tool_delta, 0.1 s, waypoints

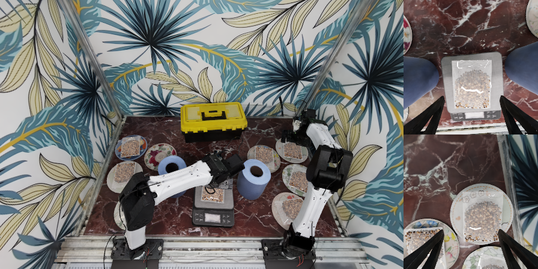R 494 801 584, 8 94 33, 98 0 -22, 93. L 62 749 335, 2 94 33, 99 1 -10, 93. Camera 880, 1 78 62, 100 -1 0

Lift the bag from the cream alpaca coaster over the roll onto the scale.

R501515498500498500501 L501500498499500500501
